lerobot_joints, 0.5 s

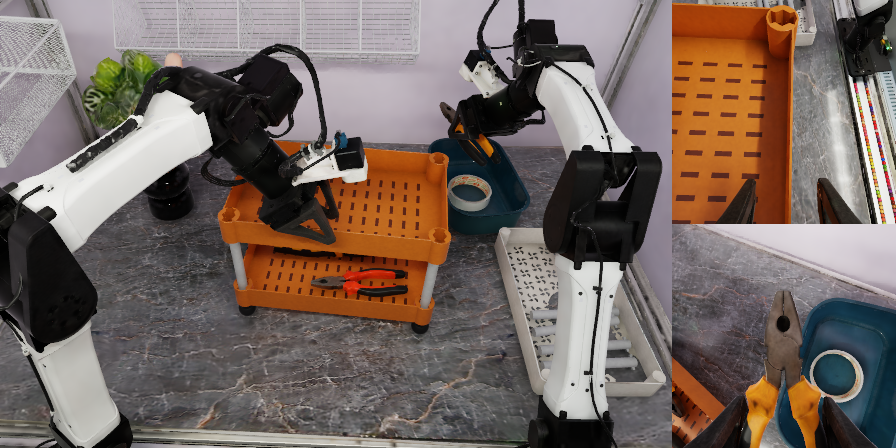R joints -1 126 129 -63 -25 -17, 534 -246 199, 47 41 -78, 43 -88 -20, 53. L joints -37 98 102 -71 34 52, 248 3 253, -9 -64 -76, -99 11 2, 40. Camera -249 -4 768, 69 -1 -72, 0 -100 1
{"right_j1.pos": -1.0, "right_j2.pos": 125.9, "right_j3.pos": 128.8, "right_j4.pos": -62.9, "right_j5.pos": -25.0, "right_j6.pos": -17.5, "right_grip.pos": 61, "left_j1.pos": -36.8, "left_j2.pos": 98.0, "left_j3.pos": 102.3, "left_j4.pos": -71.2, "left_j5.pos": 34.4, "left_j6.pos": 51.9, "left_grip.pos": 45}

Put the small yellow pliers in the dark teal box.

{"right_j1.pos": -1.4, "right_j2.pos": 138.0, "right_j3.pos": 124.5, "right_j4.pos": -47.6, "right_j5.pos": -18.0, "right_j6.pos": -1.6, "right_grip.pos": 15, "left_j1.pos": -37.4, "left_j2.pos": 97.3, "left_j3.pos": 94.1, "left_j4.pos": -64.4, "left_j5.pos": 33.9, "left_j6.pos": 52.7, "left_grip.pos": 46}
